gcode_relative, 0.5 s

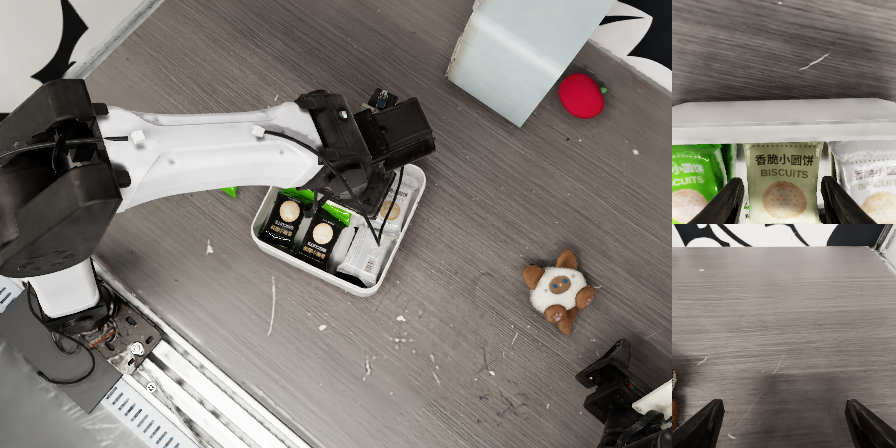R 378 -308 52, 87 -5 -49, -5 -100 2, 85. L 342 136 37, 19 5 -98, 20 -98 -1, 55. Camera 145 5 763, 19 15 -97, 62 -79 0

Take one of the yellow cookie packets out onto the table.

T2 G91 G1 X-0.8 Y0.7 Z0.6 A0.1 B0.0 C-0.2 S50.3
